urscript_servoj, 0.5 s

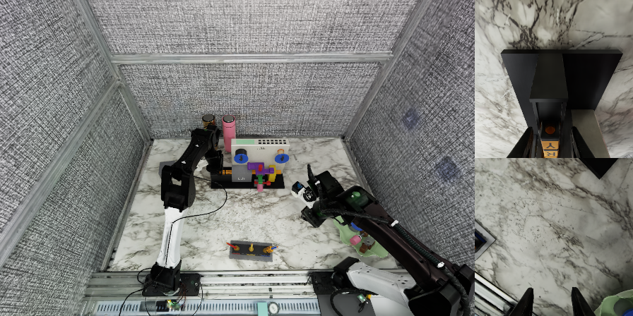R joints 29 63 58 -66 -2 -11, 198 -191 167, 27 18 -95, 64 -77 4, 35. L joints -14 139 129 -77 15 -104, 459 144 80, 0 -26 -97, 100 -1 0, 36. Camera -118 64 887, 63 0 -78, -1 -100 -1
servoj([0.5037, 1.1006, 1.0098, -1.1531, -0.0339, -0.1971]) # right
rq_move(158) # right
servoj([-0.2486, 2.4229, 2.2495, -1.3369, 0.2576, -1.8208]) # left
rq_move(156) # left

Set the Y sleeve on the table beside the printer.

servoj([0.1786, 0.9075, 0.8574, -0.8026, -0.1284, -0.2375]) # right
rq_move(156) # right
rq_move(157) # left
